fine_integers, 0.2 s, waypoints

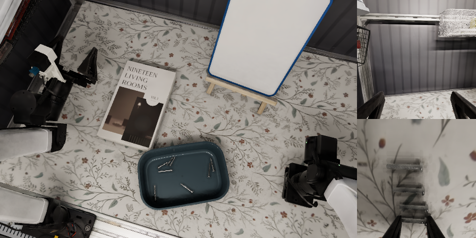R 260 -308 14, -2 -6 -100, -100 -1 2, 32. L 421 338 229, 96 -13 26, -13 -99 -2, 90. Camera 136 -5 750, 31 8 -95, 27 -96 0
25961,-30849,1407,21935,-21701,516,3241,42118,33847,22942,18533,-1471,24235,8960

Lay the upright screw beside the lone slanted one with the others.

26233,-30805,1693,21984,-21890,571,2555,42116,33858,22963,18527,-1469,24244,8960
